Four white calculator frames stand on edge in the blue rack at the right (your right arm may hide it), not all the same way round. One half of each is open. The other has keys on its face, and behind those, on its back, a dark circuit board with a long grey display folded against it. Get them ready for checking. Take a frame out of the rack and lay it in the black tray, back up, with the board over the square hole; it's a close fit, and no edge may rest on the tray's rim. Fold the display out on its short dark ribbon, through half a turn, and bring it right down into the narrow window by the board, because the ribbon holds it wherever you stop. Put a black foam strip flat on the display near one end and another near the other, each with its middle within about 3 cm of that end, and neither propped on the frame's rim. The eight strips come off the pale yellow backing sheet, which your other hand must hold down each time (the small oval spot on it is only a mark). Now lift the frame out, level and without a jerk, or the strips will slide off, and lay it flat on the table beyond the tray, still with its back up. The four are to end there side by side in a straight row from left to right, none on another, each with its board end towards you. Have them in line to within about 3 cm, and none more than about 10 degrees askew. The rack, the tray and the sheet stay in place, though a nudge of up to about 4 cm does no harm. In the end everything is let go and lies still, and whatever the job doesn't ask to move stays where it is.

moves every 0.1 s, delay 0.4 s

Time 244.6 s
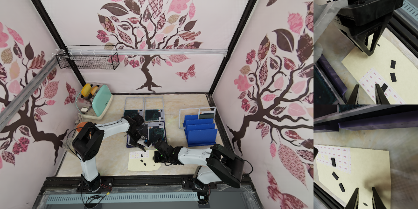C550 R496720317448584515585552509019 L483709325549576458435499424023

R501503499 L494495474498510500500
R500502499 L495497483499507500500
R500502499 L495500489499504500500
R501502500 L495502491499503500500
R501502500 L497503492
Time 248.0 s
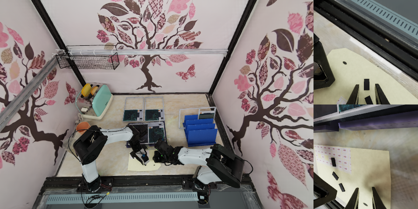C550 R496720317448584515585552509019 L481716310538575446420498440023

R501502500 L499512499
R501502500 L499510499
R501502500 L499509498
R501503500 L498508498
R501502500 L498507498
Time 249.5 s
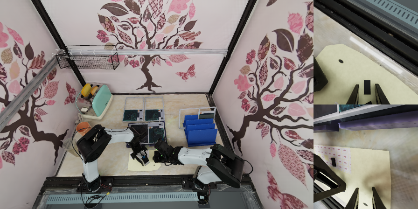C550 R496720317448584515585552509019 L480721309539575447420498440023

R501502499 L498501499499500501492
R501502500 L497501499
R501502500 L497497498
R501502500 L497492499
R501502500 L497482498
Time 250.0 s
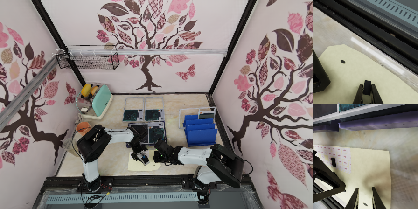C550 R496720317448584515585552509019 L481721310540575447420500440011

R501502500 L497473499
R501502499 L500464501
R500502499 L503457504503500498500
R501502499 L503458510503497498500
R501502500 L502462515502495499500
R501502500 L502472528502489500500
R501502500 L503479540502484500500
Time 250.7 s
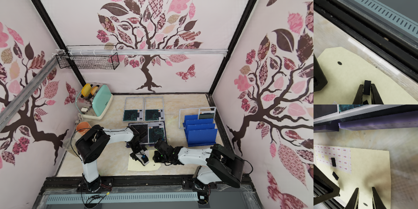C550 R496720317448584515585552509019 L480715309538574445420496440011

R501502500 L503484542502483500500
R501503499 L504487545502481500500
R501502500 L506491547502480500500
R501502499 L506493546502481500500
R501503500 L508493550503481499500
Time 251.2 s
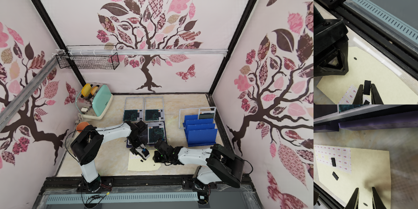C550 R496720317448584515585552509019 L481708317545575451428498431010

R501502499 L509492553504480498500
R501502500 L508492550504481498500
R501502500 L508491553504480498500
R501502500 L508491556504479499500
R501502500 L508490553505481499500
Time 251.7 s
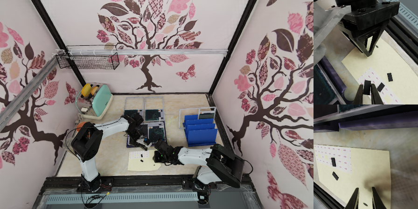C550 R496720317447584515585552509019 L483707332553575461445496417010

R501502499 L506491555505480499500
R501502499 L506491557505479499500
R501502499 L505491555505480499500
R501503500 L505490558506479499500
R501502500 L505489559506478499500
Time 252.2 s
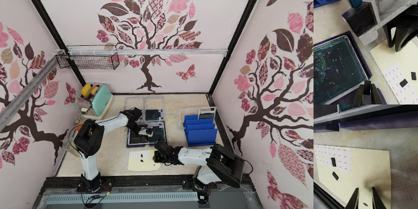C550 R496720317447584515585552509019 L485707348561575476467496406010

R501502500 L505489557506479499500
R501502500 L504491558506479499500
R501503500 L503492556506479500500
R501502499 L503492552506481500500
R501502499 L501498542507486499500
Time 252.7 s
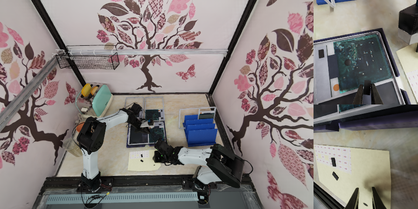C550 R496720317447584515585552509019 L487707363565576490489496401010

R501502499 L500502533507490499500
R501502500 L499505527507493499500
R501502500 L498505523506494499500
R501503500 L498502519506495499500
R501502500 L497498517506496499500
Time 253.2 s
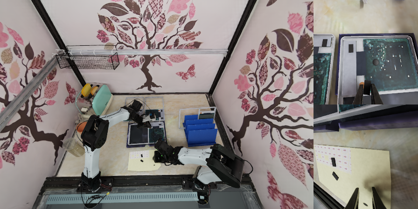C550 R496720317447584515585552509019 L488710373565576499503496400010

R501502500 L497496517506496499500
R501503499 L497495517506496500500
R501502499 L497495516505496500500
R501502499 L497496515505497500500
R501503500 L497496514505497500500
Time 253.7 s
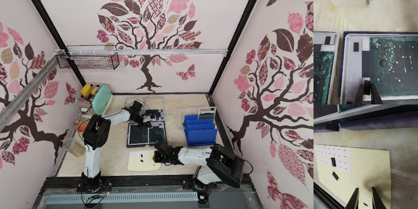C550 R496720317447584515585552509019 L488712375565576501505497400010

R501502500 L499497510504498500500
R501502500 L501500506
R501502500 L501504503
R501503500 L501504501
R501502499 L501507499
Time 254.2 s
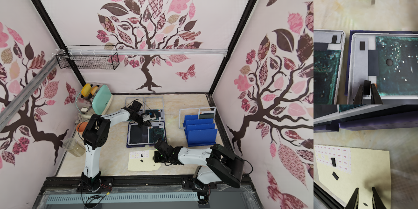C550 R496720317447584515585552509019 L487712378565576506509501400010

R501502499 L500509498
R501502499 L500509498
R501502500 L500508497
R501502500 L500505497
R501502500 L500503497
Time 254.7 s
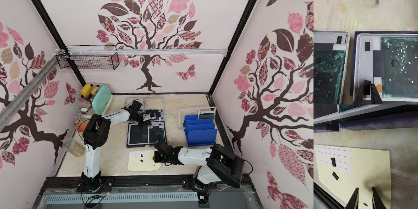C550 R496720317447584515585552509019 L487713379565576508509503400010

R501502500 L500502498
R501502499 L500502497
R501502499 L500502497
R501503499 L500502498
R501503500
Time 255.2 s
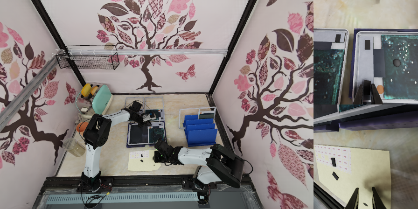C550 R496720317447584515585552509019 L487714379565576508509503400010

R501502500
R501502500
R500498500 L501499500499501499516
R499493501 L500499500500501499516
R499489501 L501496500500501499511
R498484502 L501493501
R497473502 L502488502
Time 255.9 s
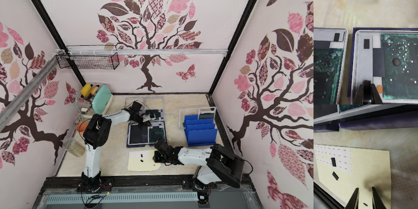C550 R496720317447584515585552509019 L487715379564576508509502400015

R497463502 L503483503
R497459503502498500500 L503473503
R499463502502496499500 L502465502
R500475504504491498500 L489466492500500500500
R500484507506486497500 L477467482
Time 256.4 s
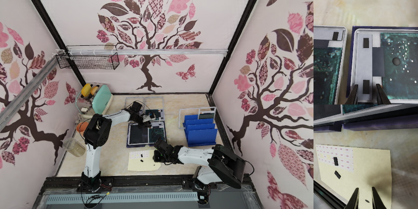C550 R494713318447583516585552510019 L487714379564576507509501400026

R500490506506487498500 L477470482501499499500
R496490508507486498500 L472474478
R494491508507484499500 L471479476502500499500
R493491510507484499500 L468483472502500500500
R492490512508483500500 L467481473
